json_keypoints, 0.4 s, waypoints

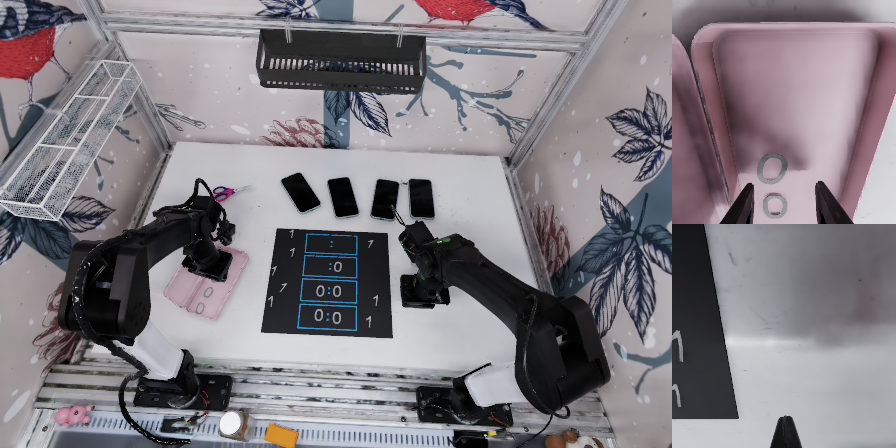R 207 -208 66, -1 0 -100, 1 -100 0, 0. L 268 293 29, -1 0 -100, -26 -96 0, 38. Camera -113 -13 872, 55 1 -83, 5 -100 2
{"right": {"points": [208.0, -207.3, 185.7, 206.7, -197.7, 65.6, 207.0, -217.7, 65.7]}, "left": {"points": [269.4, 292.3, 149.3, 260.3, 264.6, 29.2, 275.7, 321.0, 29.3]}}

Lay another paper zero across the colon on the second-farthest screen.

{"right": {"points": [208.2, -207.2, 185.7, 206.9, -197.8, 65.7, 207.2, -217.8, 65.8]}, "left": {"points": [272.0, 291.1, 131.7, 263.8, 263.2, 11.5, 279.1, 320.3, 11.8]}}
